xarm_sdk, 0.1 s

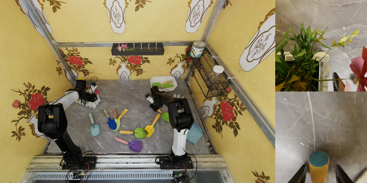R 404 -223 20, 25 -5 -97, 65 -73 21, 52. L 454 294 94, 48 -16 -86, -32 -95 0, 35. Camera -126 -79 862, 64 1 -77, 0 -100 -2
right.set_servo_cartesian([403.9, -222.5, 19.6, 167.7, -8.7, 43.3])
right.set_gripper_position(493)
left.set_servo_cartesian([454.2, 294.3, 93.9, -179.9, -30.4, -18.9])
left.set_gripper_position(330)

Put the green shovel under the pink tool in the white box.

right.set_servo_cartesian([405.2, -220.4, 0.6, 168.2, -8.5, 43.3])
right.set_gripper_position(114)
left.set_servo_cartesian([447.7, 293.9, 81.7, -180.4, -28.8, -18.1])
left.set_gripper_position(0)
